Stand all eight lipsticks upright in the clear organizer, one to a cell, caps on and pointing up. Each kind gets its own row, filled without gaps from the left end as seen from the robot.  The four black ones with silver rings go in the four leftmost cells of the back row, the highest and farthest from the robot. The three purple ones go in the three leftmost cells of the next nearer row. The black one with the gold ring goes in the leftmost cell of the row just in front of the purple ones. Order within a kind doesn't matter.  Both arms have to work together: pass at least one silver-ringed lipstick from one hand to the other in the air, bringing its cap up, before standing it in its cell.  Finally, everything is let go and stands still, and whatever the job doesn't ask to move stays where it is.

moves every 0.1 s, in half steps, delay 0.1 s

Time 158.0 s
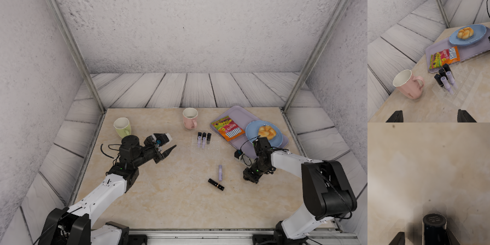C549 R577718356484598515573502569038 L490662369575521563552541425050

R510532499496502499488 L544520524495516533500
R509528497494502498467 L539514521496512528500
R504528493493500500473 L536512519496510524500
R501522496494500501481 L532510517496508521500
R500516500497500501482 L529510517497508519500
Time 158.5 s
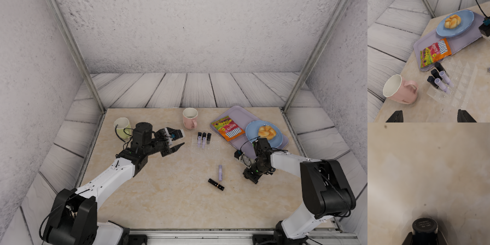C549 R577719357484597517573500568019 L499663373576534555536548420050

R497500508502500501482 L526508515497504515500
R496486514508500503490 L521506512498502511500
R496464517517500504490 L521504509497500505500
R497440515526500505490 L519500511
R496422514513512509490 L520498513
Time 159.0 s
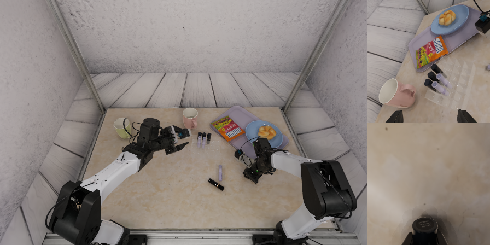C549 R577717357484597519573499568019 L503663374576539552530549419050

R495416511496522514490 L522496514
R490420508478530519490 L517496511
R488420504469534525490 L511498509
R482430495461536527490 L506498509
R477438487455538528490 L503498509
